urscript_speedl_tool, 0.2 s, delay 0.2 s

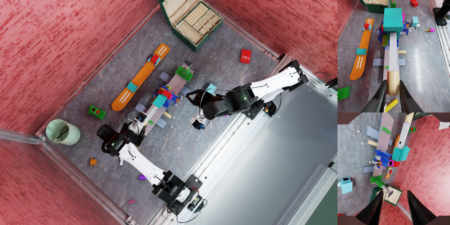R 103 1043 279, -67 65 37, -66 -74 10, 47. L -115 1142 177, 41 72 56, 81 0 -59, 23. Camera 1323, 0 98 20, 100 0 0

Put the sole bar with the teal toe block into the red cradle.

speedl(in_tool([0.000, 0.000, 0.000, 0.00, 0.00, 0.00]), a=5) # right
rq_move(121) # right
speedl(in_tool([0.020, 0.000, 0.023, 0.00, 0.00, 0.00]), a=5) # left
rq_move(255) # left
